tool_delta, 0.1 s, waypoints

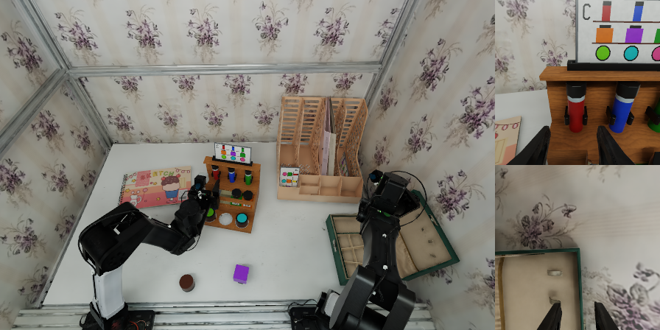R 488 653 407, 84 39 37, 41 -91 1, 29. L -134 728 540, 21 0 98, 98 0 -21, 46. Camera 873, 0 76 65, 100 0 0

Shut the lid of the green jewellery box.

R498502507500500499501 L500500500499500500499
